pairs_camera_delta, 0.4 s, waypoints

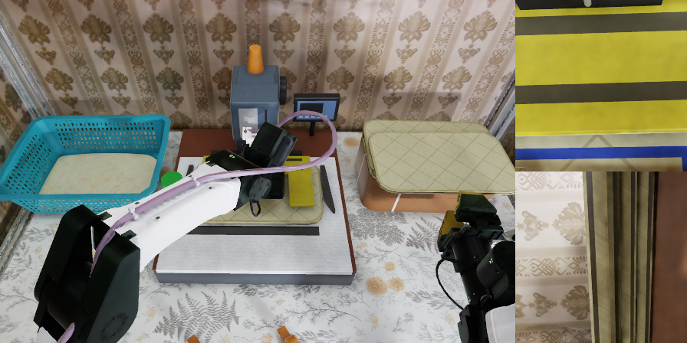R 373 65 694, 11 -72 68, 1 69 72, 55. L 1 18 786, 3 -1 100, 100 1 -3, 51. Camera 704, -2 -66 -75

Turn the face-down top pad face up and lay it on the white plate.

R: position x=+2 y=-30 z=+27 rotation rx=-0.4 ry=-0.2 rz=-0.2 | L: position x=-6 y=+33 z=-41 rotation rx=-0.3 ry=-0.2 rz=+0.1 grip=-8
